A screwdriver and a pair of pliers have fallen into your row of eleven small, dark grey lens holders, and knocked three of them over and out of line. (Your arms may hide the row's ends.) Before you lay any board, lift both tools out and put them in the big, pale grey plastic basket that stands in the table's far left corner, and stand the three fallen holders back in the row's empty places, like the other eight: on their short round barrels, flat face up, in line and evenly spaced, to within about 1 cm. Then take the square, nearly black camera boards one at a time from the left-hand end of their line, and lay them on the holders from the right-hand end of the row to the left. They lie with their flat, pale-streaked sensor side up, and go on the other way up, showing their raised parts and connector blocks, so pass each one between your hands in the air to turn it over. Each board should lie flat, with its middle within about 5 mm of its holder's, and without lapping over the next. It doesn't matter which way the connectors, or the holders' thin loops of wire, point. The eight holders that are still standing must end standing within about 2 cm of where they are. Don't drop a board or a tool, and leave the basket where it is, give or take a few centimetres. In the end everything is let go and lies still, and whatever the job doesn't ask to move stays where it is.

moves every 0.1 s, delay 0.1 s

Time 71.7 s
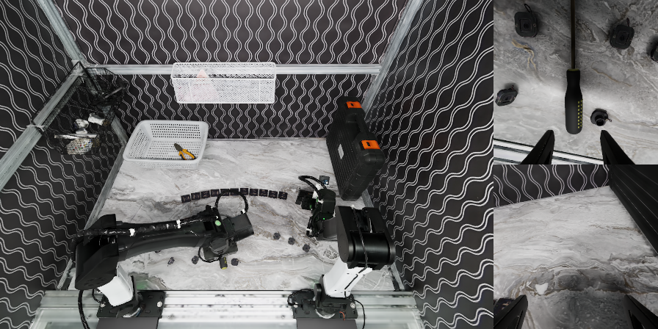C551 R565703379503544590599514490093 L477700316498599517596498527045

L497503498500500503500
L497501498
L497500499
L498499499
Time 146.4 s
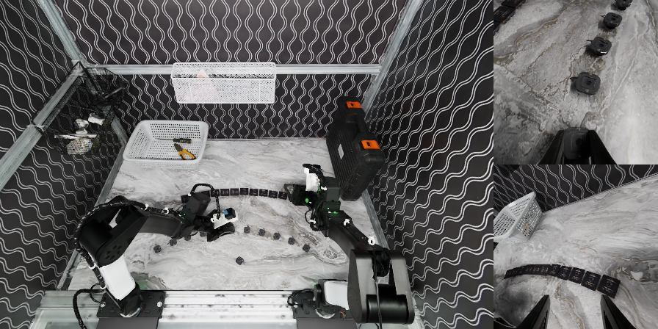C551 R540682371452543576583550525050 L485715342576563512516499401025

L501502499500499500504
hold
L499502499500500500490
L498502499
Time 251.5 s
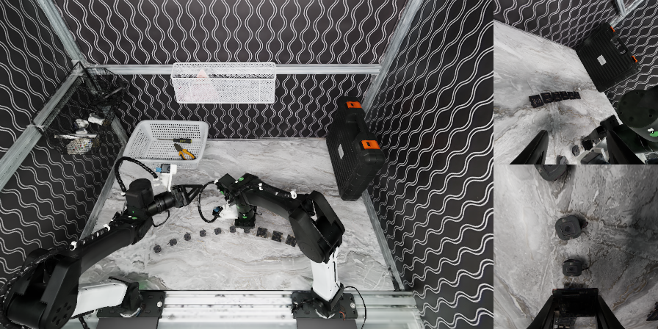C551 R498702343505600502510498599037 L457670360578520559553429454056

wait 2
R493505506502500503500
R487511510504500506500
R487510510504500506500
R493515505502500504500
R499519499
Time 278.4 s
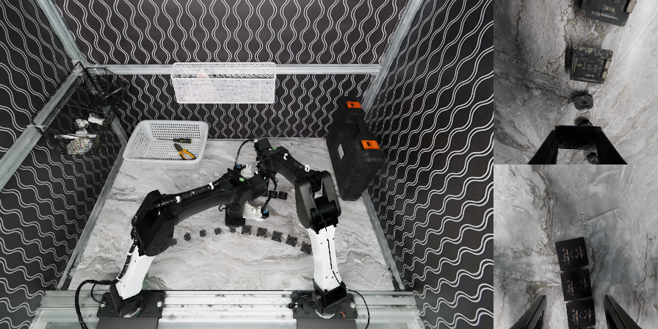C551 R505705386466593511523497597056 L486702343489599504503504400037

R503494501503504504500 L497501497499498504500
R500495501503502503500 L496502496499498503500
R499497502502501503500 L496502497499498503500
R499498500 L496502496499498502500
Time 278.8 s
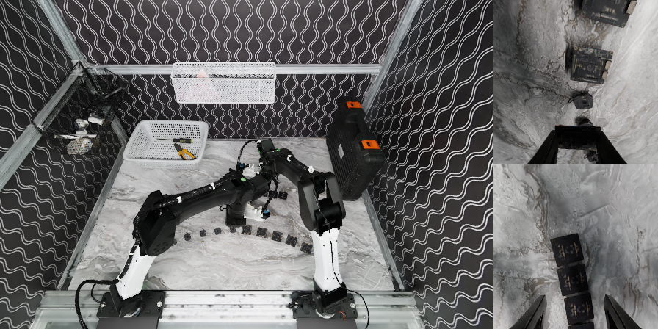C551 R506704387464592515526495596056 L486702343487599504504505400037

R500498499 L496503496
R500497499 L497503497
R500498499 L497503498
R500498500 L497502498
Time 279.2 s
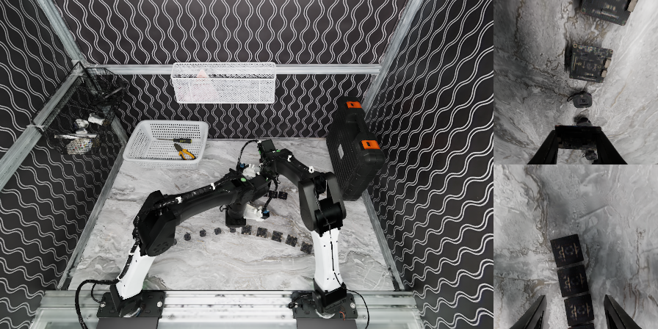C551 R506704387463592515527495596056 L485702343487599504505504400037

L497502498
L498502499
hold
hold
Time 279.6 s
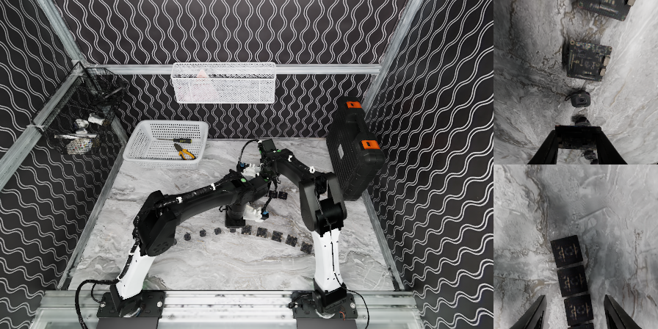C551 R506703387462591515527495596056 L485702342486599503505504400037

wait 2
L508506504502500498500
L515512508504500495500
L515512508504500495500
L510516505502500497500
L505516502
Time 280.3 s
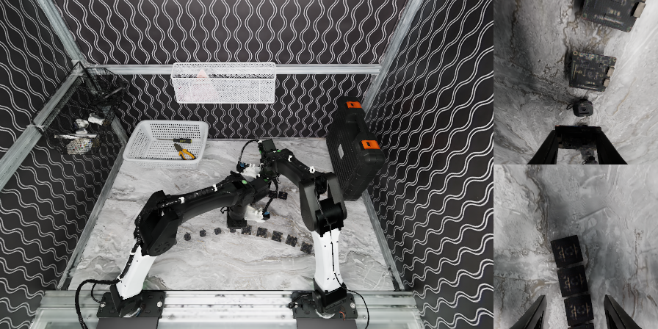C551 R506703387462591515527495596056 L487705343488599504505505400037

L502516500500500500500
L502514500
L503511501
L502510500501500499500
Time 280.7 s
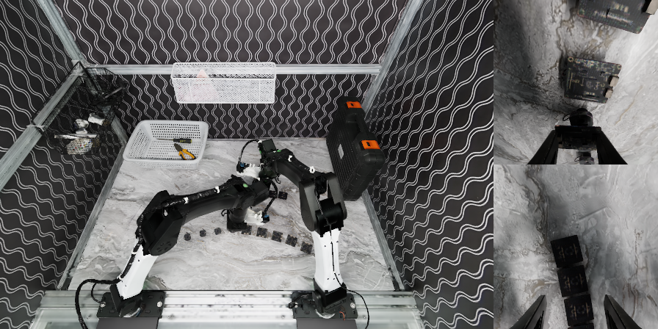C551 R506703387462591515527495596056 L486710342486599503505504400037

L501509500500500500500
L503505501
L502505501
L500505499
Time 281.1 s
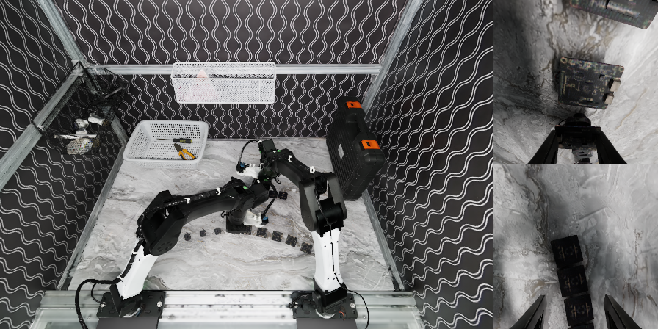C551 R506703387462591515527495596056 L485712342485599503505503400037

L500505499
L502501501
L504497503
L504497502
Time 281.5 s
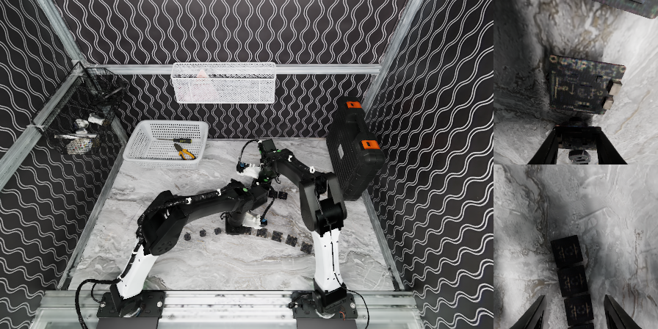C551 R506703387462591515527495596056 L484714341484599502505503400037

L504497502
L504497503
L504497502
L503497502
L503497502
L503497502
L503497502
L503497502
L503497502
L503498501
L502498501
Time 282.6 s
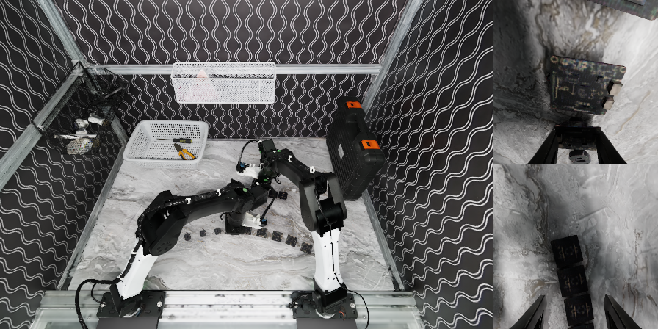C551 R506703387462591515527495596056 L484714341485599502505503400037

L502498501
L500498499
L498498498
L498498498
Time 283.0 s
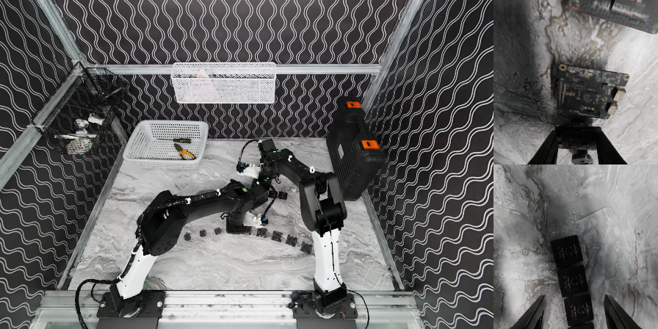C551 R506703387462591515527495596056 L485714342487599504505505400037

L498498498
L497499498
L497499498
L497499498
L498499499
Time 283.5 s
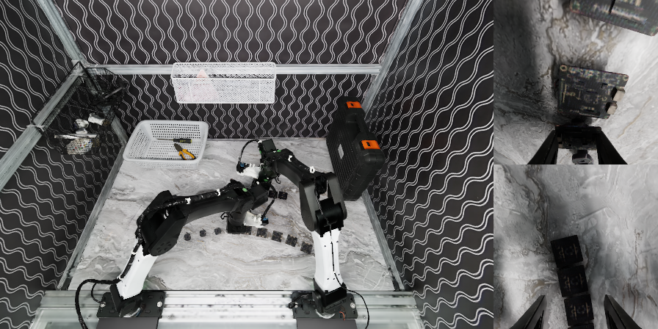C551 R506703387462591515527495596056 L485713342486599504505505400037

hold
hold
hold
hold
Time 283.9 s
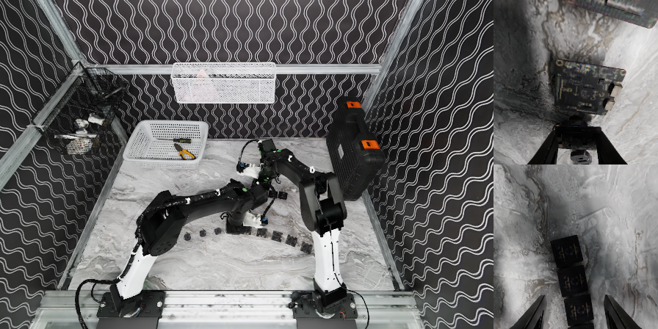C551 R506703387462591515527495596056 L485713341486599503505504400037

hold
L501500501500500500526
L501500501500500500526
L501500501500500500517
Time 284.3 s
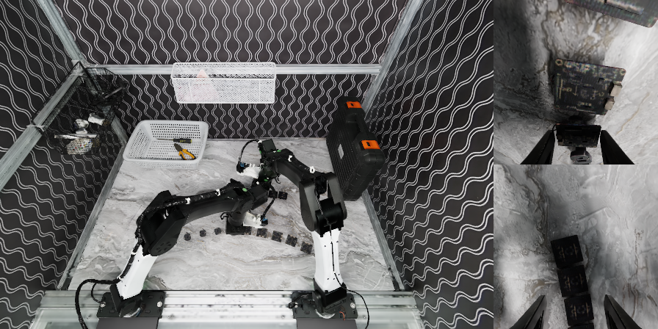C551 R506703387462591515527495596056 L484713341485599503505504400061

hold
hold
hold
R499500500500499499500 L500494500
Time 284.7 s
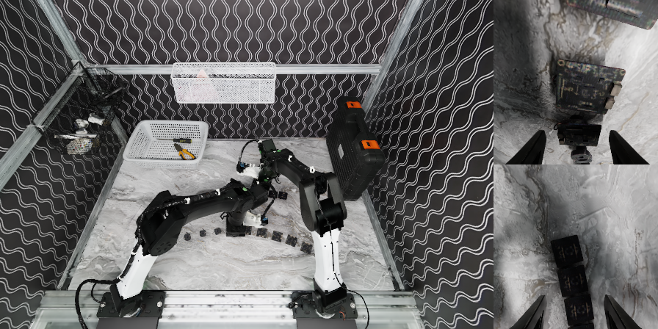C551 R506703387462591515527495596056 L485713342486599503505504400061

R498500500 L500488500
R497500500499498499500 L500478500500500498500
R496500501 L499471499500500496500
R495500503500497499500 L499469498500500488500
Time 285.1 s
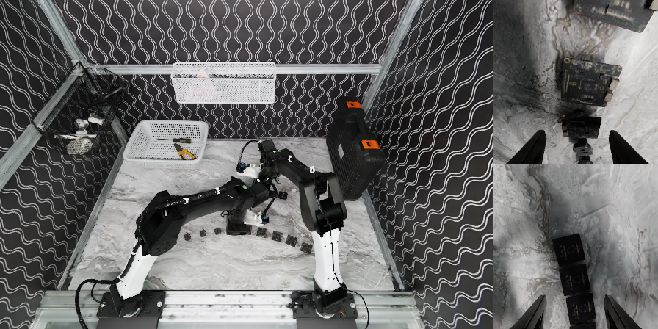C551 R506704386463592514527496596056 L485709342486599504505504400061

R493500504500496499500 L501468499501500480500
R492501505500496498500 L500472500501500474500
R492504504499496498500 L500478504502500472500
R491509502498495497500 L503482508503501470500
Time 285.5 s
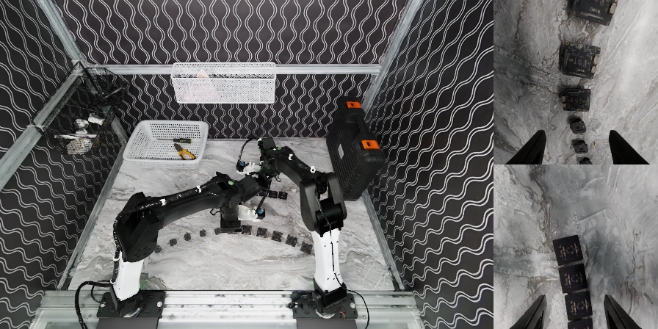C551 R506701387463592514525495597056 L483698340505600505508505400061

R491512500497494497500 L507483509504502469500
R491512500497494497500 L508482510505504468500
R491510501497494497500 L509479512506505467500
R491509501497494497500 L509477512507506467500
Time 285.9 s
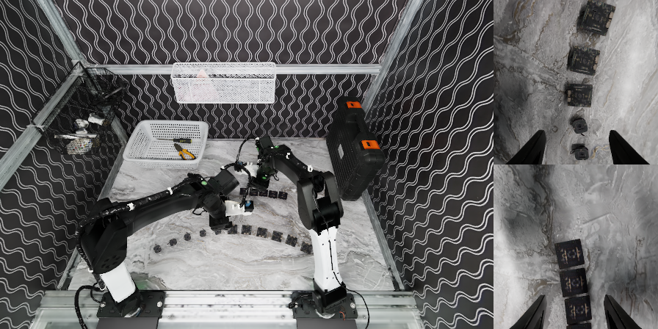C551 R504702387464592511521497598056 L480694341531595508511505401061

R490509501497494496500 L509476512508506467500
R490511500497494496500 L509474512509507467500
R491512499497494496500 L508473511511508467500
R492512499497494496500 L507472512512510467500
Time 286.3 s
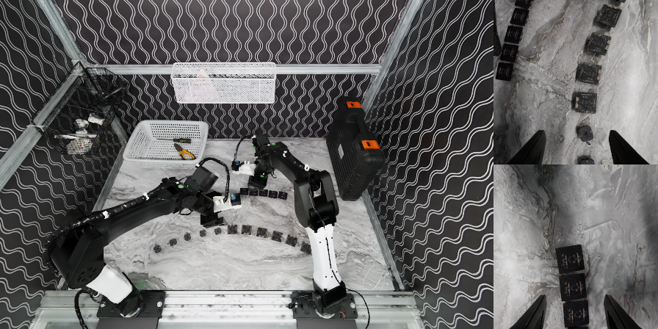C551 R502702388465593509516497599056 L479688344556582512511507401061

R492511499497494496500 L506470511513510467500
R492511500497495496500 L506468511515511467500
R492511499497495496500 L505467510516512467500
R493512499497495496500 L504465509517513468500
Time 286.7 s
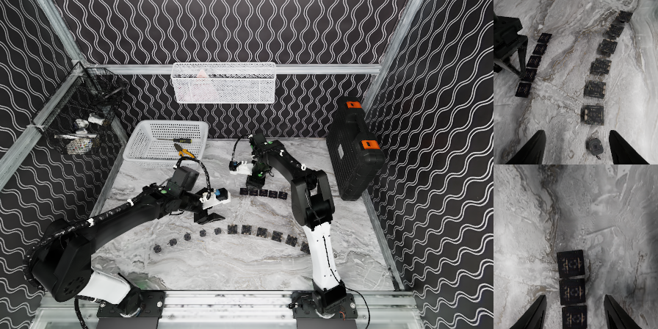C551 R500702388466594506513498599056 L477683347576563515510512401061

R493512498497495496500 L502463509518514469500
R493512499497495497500 L501462508520515469500
R493512499497495497500 L499462506521515470500
R494512499497495497500 L497463504522515472500
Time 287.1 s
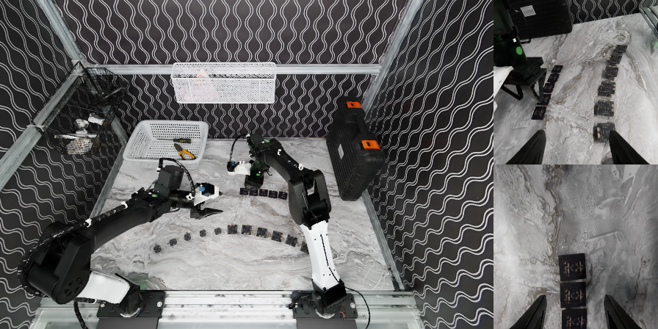C551 R498702388467594504509499600056 L476675350591539515507522403061

R494512498497496497500 L497466503520515475500
R495511498497496497500 L497474501516513480500
R495511498498497497500 L497481500514512484500
R495511499498497497500 L496485498512510486500
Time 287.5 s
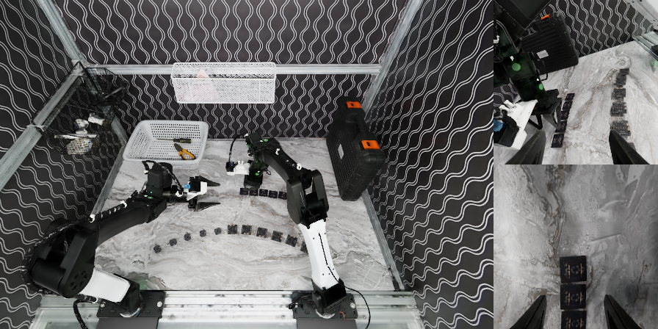C551 R498702388468595502507500600056 L476667353598518510503535407061

R496512499498497497500 L496488498511509488500
R496512499498497498500 L495490498509508490500
R496512499498497498500 L495491498509507491500
R496511499498497498500 L494492499509507491500
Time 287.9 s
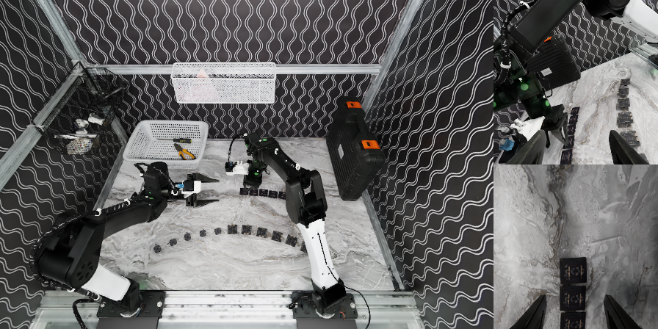C551 R497703388469595501505501600056 L475663353600507505501542409061

R496506499499498498500 L494495499508506493500
R498501500 L495499498505504495500
L496500496504503497500
R500498501 L496502497503502498500
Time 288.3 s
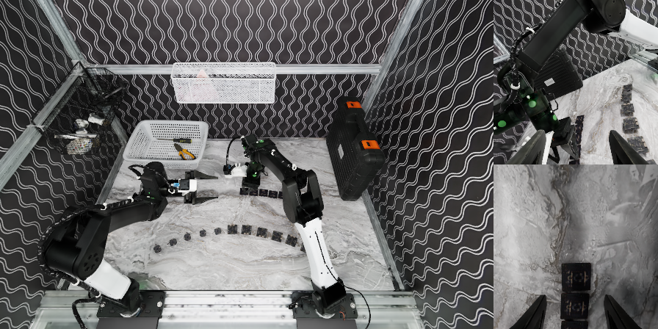C551 R496705388471596499503502600056 L475660354600502501500547412061

R500498501 L496506498
R500499501 L496507499
L497507499
L498504499
